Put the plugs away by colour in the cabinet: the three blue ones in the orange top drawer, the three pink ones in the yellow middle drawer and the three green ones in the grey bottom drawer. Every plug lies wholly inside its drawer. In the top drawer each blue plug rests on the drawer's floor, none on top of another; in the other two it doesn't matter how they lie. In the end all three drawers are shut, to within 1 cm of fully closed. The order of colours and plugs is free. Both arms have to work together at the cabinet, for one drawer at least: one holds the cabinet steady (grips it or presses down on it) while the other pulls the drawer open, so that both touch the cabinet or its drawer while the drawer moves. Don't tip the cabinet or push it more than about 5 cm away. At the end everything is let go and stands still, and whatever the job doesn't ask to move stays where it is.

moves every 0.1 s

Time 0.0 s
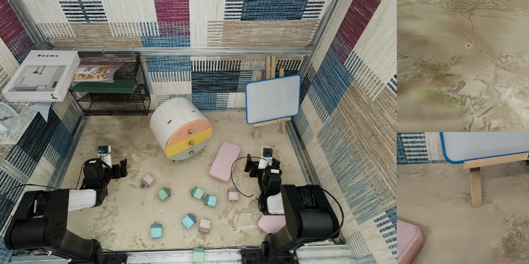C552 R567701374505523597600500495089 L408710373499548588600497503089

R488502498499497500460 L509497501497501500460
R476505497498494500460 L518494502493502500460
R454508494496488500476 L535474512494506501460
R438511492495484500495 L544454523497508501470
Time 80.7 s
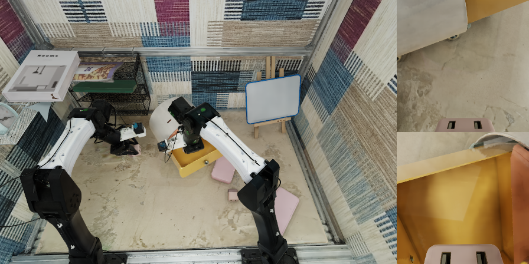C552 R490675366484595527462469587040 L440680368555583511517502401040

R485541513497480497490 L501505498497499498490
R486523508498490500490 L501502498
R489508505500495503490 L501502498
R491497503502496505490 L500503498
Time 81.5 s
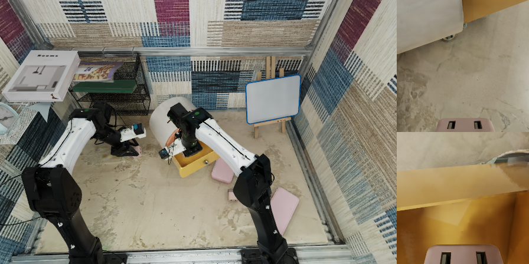C552 R487685369484596521451474583041 L440681367556582509517500401040

R495491502502499503490
R498492501
R499493500
R500494500
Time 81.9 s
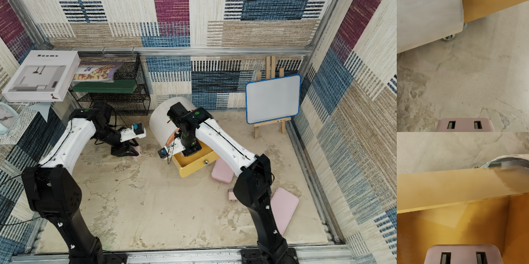C552 R486684369482596522450472582041 L440681367556582509518499402040

R500494500
R500495500
R501496499
R501498499
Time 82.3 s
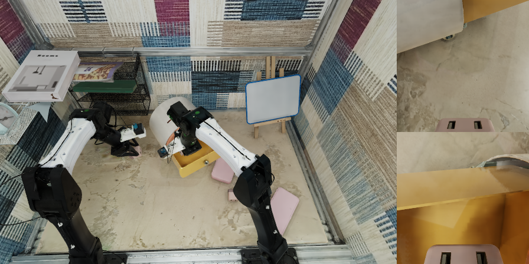C552 R486683369482596522451471582041 L440681367556582509518499402040

R501499499
R501499499
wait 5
R499510500498500499490
R497519500496499497490
R496530500494499495490
R495540501492499494490
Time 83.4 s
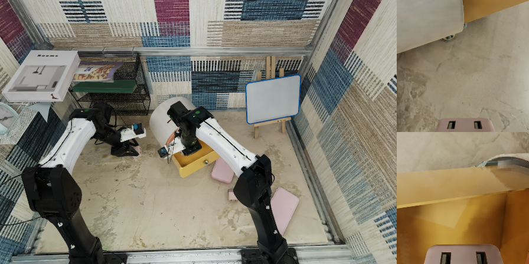C552 R486684369482596522450472582041 L440681367556582509518499402040

R494547502491500492490
R494550502490500492490
R495538501493500494490
R497526501495500496490
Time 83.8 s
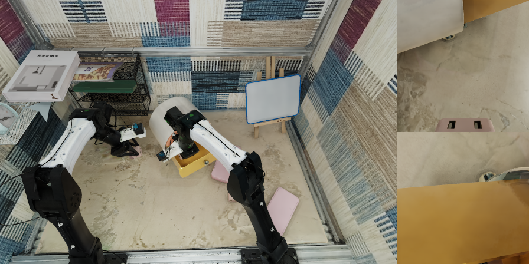C552 R485693370487598516449479583041 L440681367556582509518499402040

R498518500497500498514
R498517500497500498510
R498517500497500498508
R498517500497500497500
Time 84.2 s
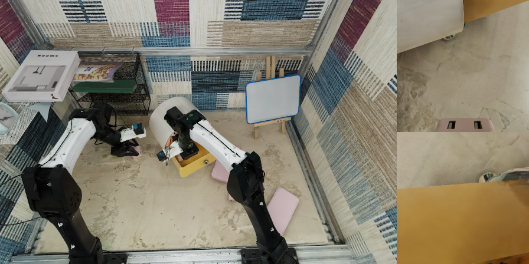C552 R485693370487598516449479583050 L440681367556582509518499402040

R499506499499500499500
R500494498501500502500
R502479497504500504500
R504468495506501505500
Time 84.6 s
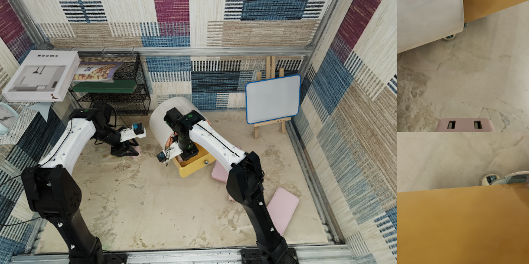C552 R485694370488598516449480583050 L440681367556582510518499402040

R510450491507507507500
R516438487507512508500
R528438485503528507529
R537441486498541505529
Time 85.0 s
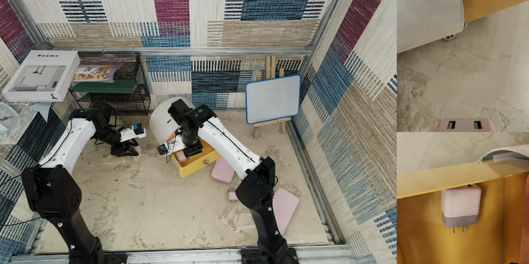C552 R489675366481595524462471588071 L440681367556582510518499402040

R544451487497552506515
R549461486496557507500
R557481477494559506500 L498501499499500501490
R561489474494560506500 L497502498
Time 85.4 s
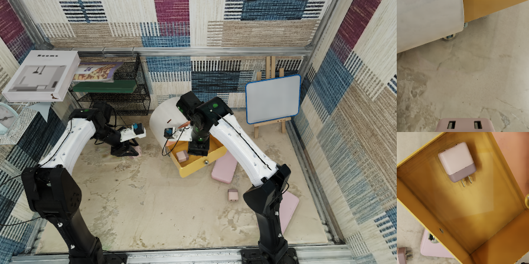C552 R500664360488595528511473596079 L440681367556582510518500402040

R562501469494560506500 L504498495500505508490
R559507468496560507500 L512494492502510514490
R556520468495560507500 L531481488508519520490
R551527470496560507500 L547471486514526523490
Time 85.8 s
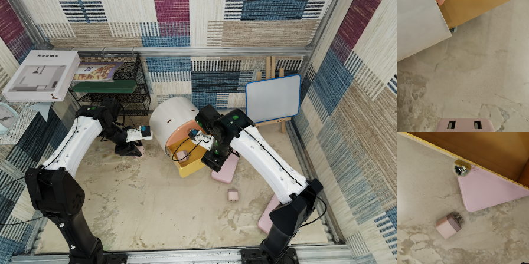C552 R520668346499598522561483577079 L447678365546588508505506400040

R545536474495559508500 L560467487521531522490
R541543475494558509500 L564467489525533520490
R532550482493557510500 L567475499530535515490
R523553488492555512500 L571481509533536511490
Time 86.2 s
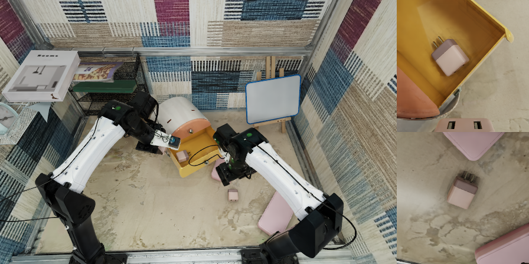C552 R534683336505599510594492534079 L472664358537591518465532412040

R510557501493547512500 L570499524532535506490
R502561510494540511500 L570511537532535502490
R498553512497525507500 L558529544524528501490
R497546512499512502500 L548542545517522501490
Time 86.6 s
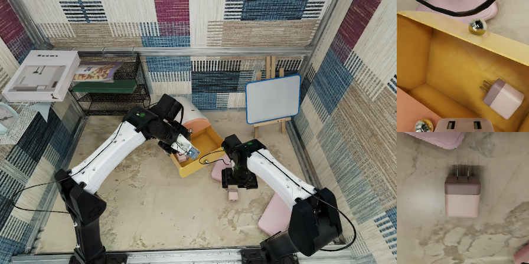C552 R537700335500600500600500499079 L491667364543586528439550439040

R499528507500505500500 L534550534506513504490
R501515504500503499500 L524552523498506506490
R503507502 L515536513497503504490
R503506500 L511516509
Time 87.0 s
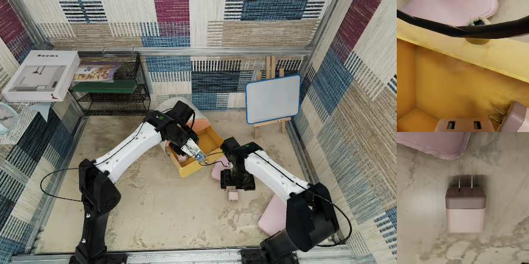C552 R537704336500600500600500497079 L496681369540589523432545442040

R504506500 L508502506
R504506499 L507499506503501499490
R504506499 L507499506503501499490
R504506499 L507499506503501499490
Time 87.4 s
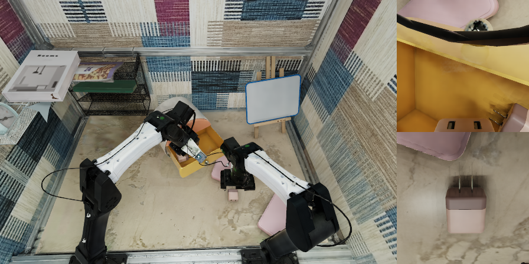C552 R537705336500600500600500497079 L497681370540589523432546443040

R503505499 L506500506
R502504499 L504502506
R502502500 L502505504
L501506502
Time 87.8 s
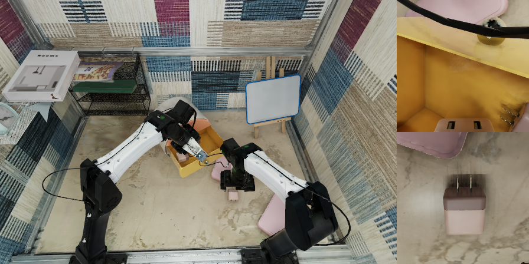C552 R537706336500600499600500496079 L498681371541588525432548444040

L500505501
hold
hold
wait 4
L502510500498499503490
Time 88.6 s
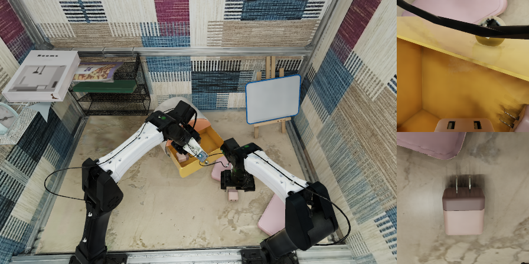C552 R537706336500600499600500496079 L498681371541588525432547444040

L504520500496498506490
L507530500493498508490
L507538499491498509490
L506537499491498508490
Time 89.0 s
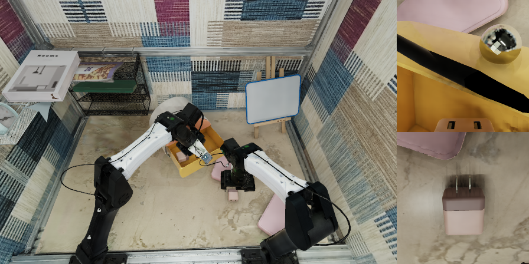C552 R537706336500600499600500496079 L502689373536591522429542443040

L504532499492498507490
L502519499494498504490
L500509498496498502490
L498503496497498501514
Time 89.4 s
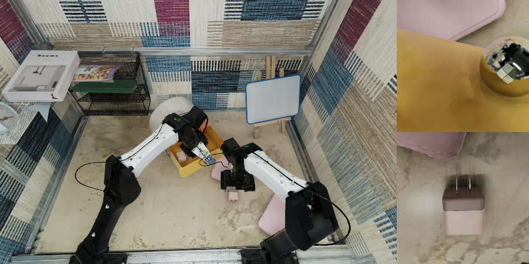C552 R537706336500600499600500496079 L504695374533593519428537442041

L498503496497498501511
L498503496498498501508
L499502497
R499500503501500501500 L496492496500499498500
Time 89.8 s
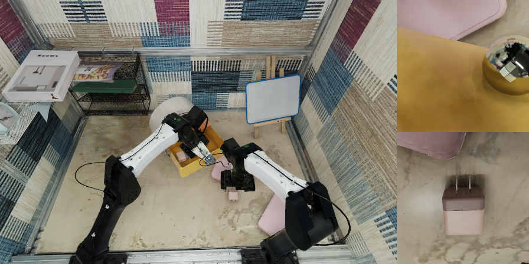C552 R537706336500600499600500495079 L504694375533592519428538442051

R497500506503499501500 L494481495503499496500
R496514509504498502500 L488471491503497495500
R496528511505497502500 L484455489505496492500
R497538509503497501500 L478437487503485489500
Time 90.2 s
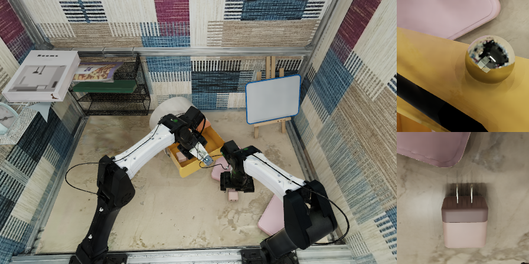C552 R537712336500600500600500496079 L502690372535591521430541442051

R497540509503498501500 L473429484499474487500
R497535509504499502500 L478440484491461485500
R498531506503499502500 L481458483483452486500
R498520505503499501500 L491476483479448483500
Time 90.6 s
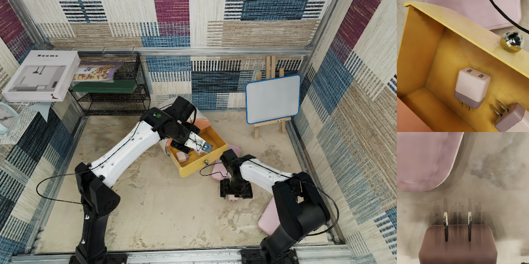C552 R538724335501600498600499497079 L498671369540586530459546421051

R498511504502499501500 L499482483479447480500
R497504505 L505483479482448476500
R497503504 L509479479486448472500
R498503503501499500460 L509479483492447468500
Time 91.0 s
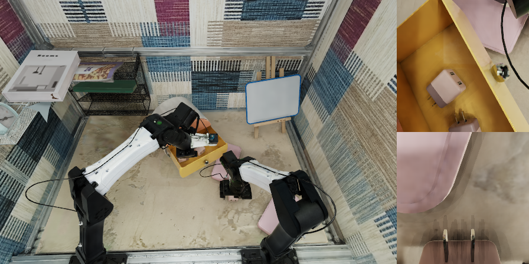C552 R538726336500600499600500497069 L500670361540585534509533406051

R499503501500499500460 L510479488496447466500
R500501499499500499460 L509484490500447465470
R501501496498500499479 L509486493503448464470
R503493480496500498479 L506492495507448464484
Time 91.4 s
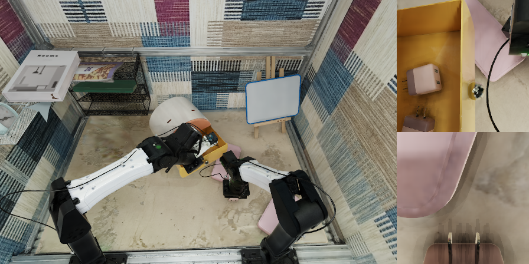C552 R538726336500600499600500497041 L503672353542576550556522420021

R505484465495500497479 L504494497510448464500
R511472448494494495490 L501499498514449466500
R514460440495488495490 L498501498517450467500
R527453453495474493490 L493507500520452471500
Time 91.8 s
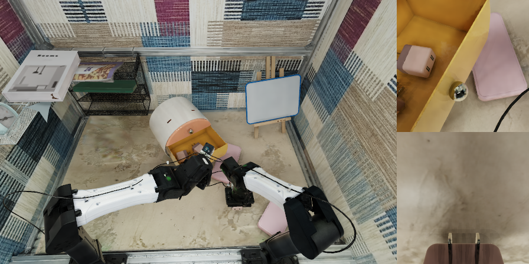C552 R540718324503600497600498505041 L506679346532561572587511452021

R540451464493463490490 L489512501522452474500
R545443484493452486490 L489524502523455480500
R542431502495444486490 L488537500522458486500
R528422525500440488490 L487537499518468493500
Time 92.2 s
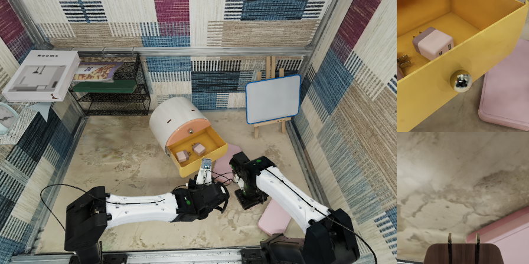C552 R550701322514599498589488545041 L508690344510544589599503487021

R518420536502440489490 L488528500514476496500
R506426545504441489490 L490508503510485496500
R497433552504442489490 L494496504507491497500
R486441557506442490490 L494491502505495498500
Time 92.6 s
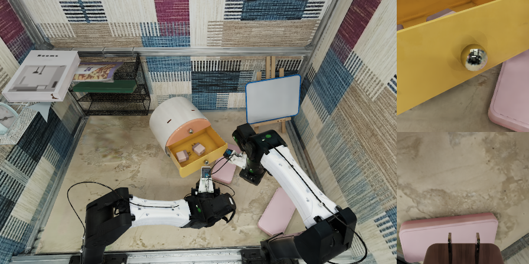C552 R550677340518597517551477583041 L507696344500538592600501500021

R478445562508442491490 L494493501504496500500
R467453566511444494490 L493496501504496501500
R459459569512447496490 L493496501504497501500
R447471572514450499490 L494496501503497501500
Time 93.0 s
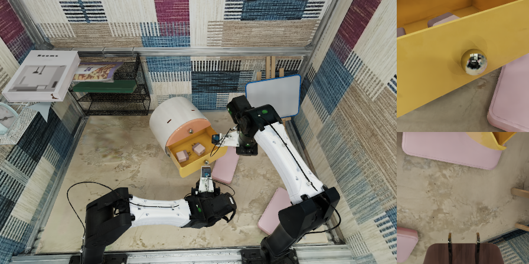C552 R541663362511593534502466594041 L507695344499537593600501501021

R436479575517451502490 L494497500503497501500
R428498566518454505490 L494498500502497501500
R422511557518456507490 L495499500
R430531537510463506490 L496500500
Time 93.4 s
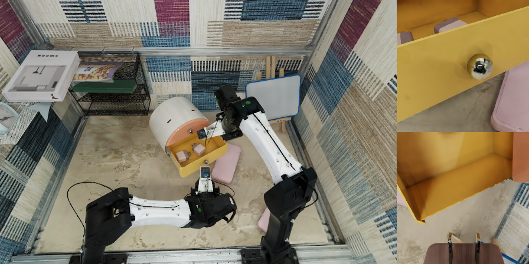C552 R524667380493589544465456583041 L506695344497535594600501503021

R440546524503470504490 L498501500
R459547514495482501490
R473541510491490499490
R483519507494495501490
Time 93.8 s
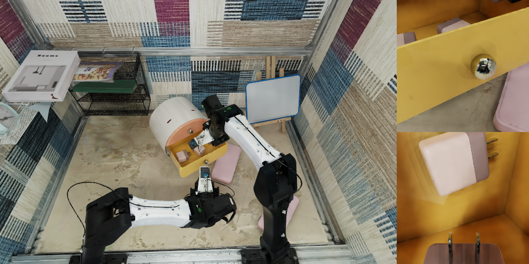C552 R514686384490593535450465579041 L506695344496535594600501504021

R487500504499497503490
R490488500502497504490
R490485500502498505490
R490485500502498505490
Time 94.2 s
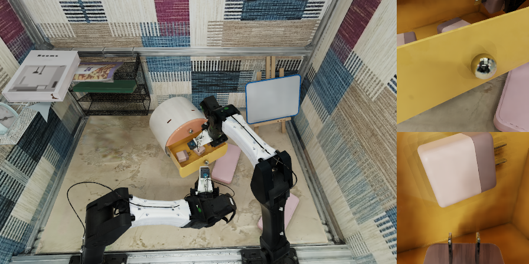C552 R514687385490594533450467580041 L506695344496535594600501504021

R490485500502498505490
R491489500502498504490
R494493499501498503490
R496495498
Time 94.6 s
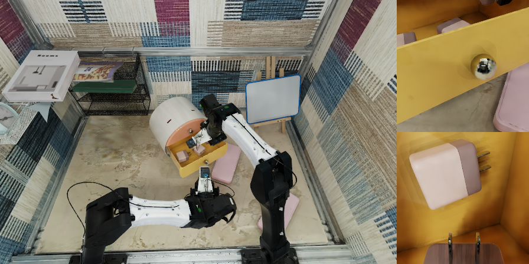C552 R512685385487593533450465579041 L506695344496535594600501504021

R499496500
R500496500
R500496500
R501496501
R501496501
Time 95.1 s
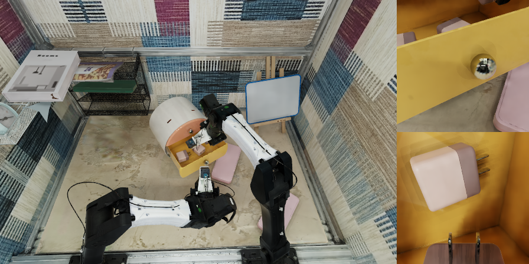C552 R511685385486593533450464579041 L506695344496535594600501504021

R500497501
R500498501
hold
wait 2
R506509498496502492490
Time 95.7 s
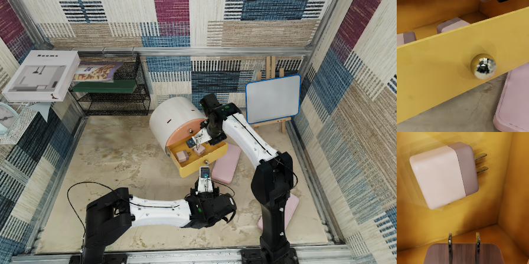C552 R511684385486593534450464578041 L506695344496535594600501504021

R512518495491503485490
R512528496487503482490
R511544496481503481490
R510552497480503484490
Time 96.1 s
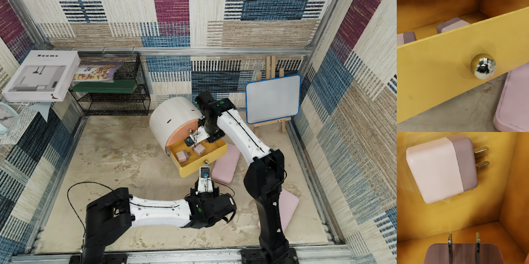C552 R511686387495596529447473580041 L506695344496535594600501504021

R509549498481502487490
R508535497487502491490
R507522498492502494490
R509517496494502495514
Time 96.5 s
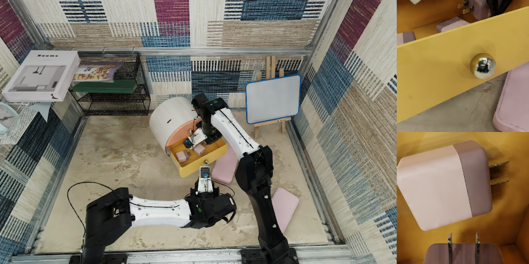C552 R511692388499598522446481582041 L506695344496535594600501503021

R508516497495502495510
R506516500496502496507
R505515503497502496500
R503504504504502499500
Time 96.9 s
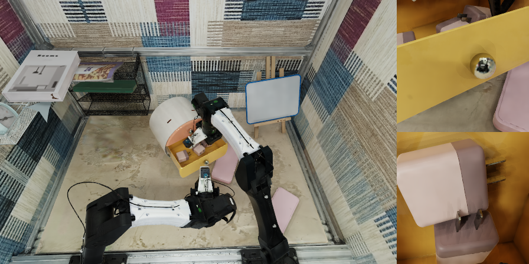C552 R510692388499597523446480582050 L506695344496535594600501503021

R502494505509503502500
R503483501513503504500
R502466501518503507500
R502454496520502507500
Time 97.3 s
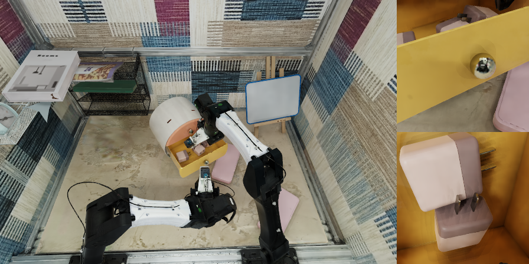C552 R512685387494594534448468579050 L506695344496535594600501503021

R504451490519501507500
R511461493511500502510
R519472497503500498510
R528487515500499496505
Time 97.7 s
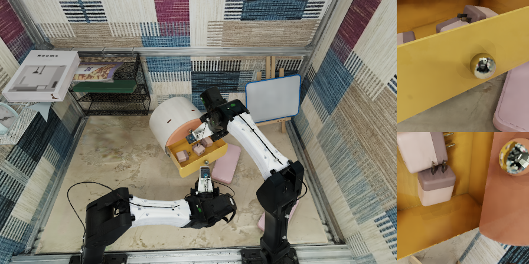C552 R513667384487586549449452571059 L506695344496535594600501503021

R536498527499498496500
R549519538498499497500
R554535543498498499500
R549545532495500499500
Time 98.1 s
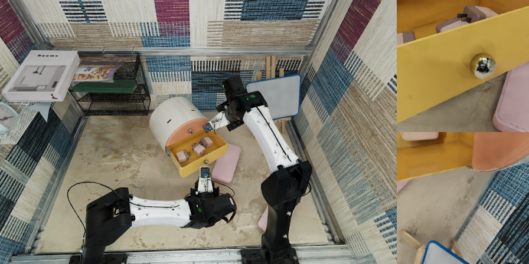C552 R530665395489584553451449571059 L506695344496535594600501503021

R540548520494501500500
R520539511494500500500
R504529506495498500500
R497517505497498500500
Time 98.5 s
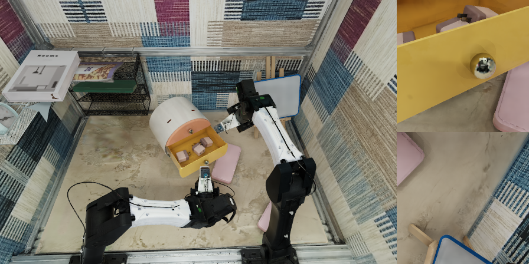C552 R539671398489586550452451573059 L506695344496535594600501503021

R498517505497499500500
R498518504496499500500
R499518503496499500500
R499517503496500500500
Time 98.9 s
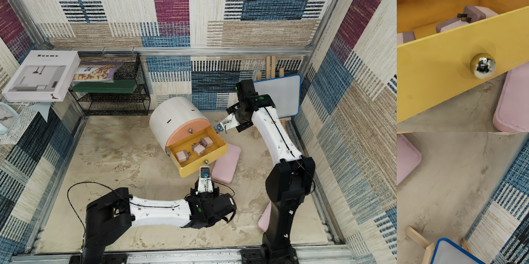C552 R538673398488586550452451573059 L506695344496535594600501503021

R500515502497500499500
R501510500
R501505499
hold
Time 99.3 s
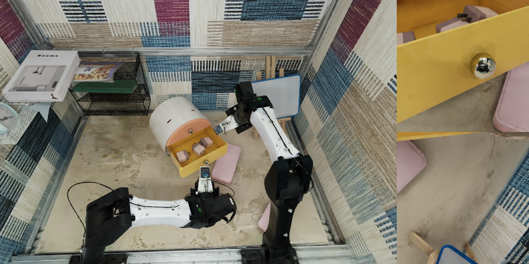C552 R538676399489587548451453574059 L506695344496535594600501503021

hold
hold
L497497513501502499500
L495495526501504498500
L485496537501504499500
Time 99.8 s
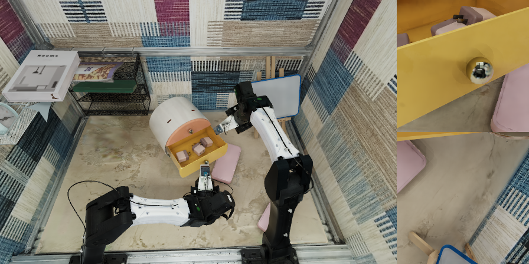C552 R538676399489587548451453574059 L505696348498535594600501502021

L476493544501503499500
L475487544502504498500
L477483541502504497500
L477483541502504497500
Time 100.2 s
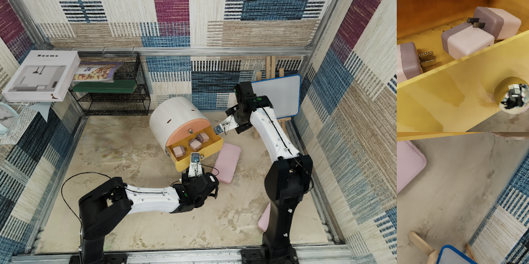C552 R538676399489587548451453574059 L496698362497536593600503502021

L476485541502503498500
L475486538502503498500
L476487535502502498500
L479488527502501498500
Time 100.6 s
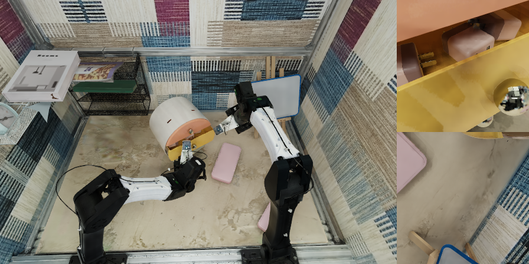C552 R538676399489587548451453574059 L488698375497537593600502503021

L482488522
L489489512502501499500
L493490505
L496491501
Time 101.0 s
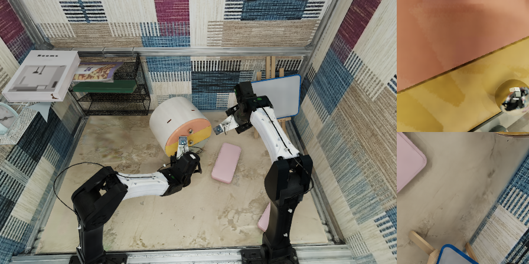C552 R538676399489587548451453574059 L485697379497537593600503502021

L496491501
L494492500502499499500
L492493500
L495491488501496500540
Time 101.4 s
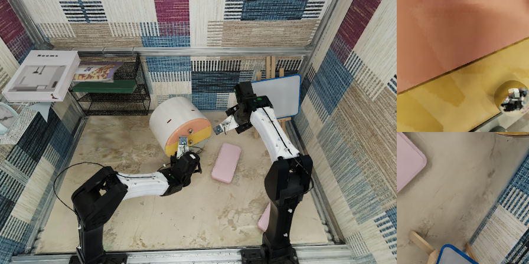C552 R538676399489587548451453574059 L486697379497537593600502502030

L499490476500495501540
L507483459501494501521
L514474449502494500500
L524467452504498497500
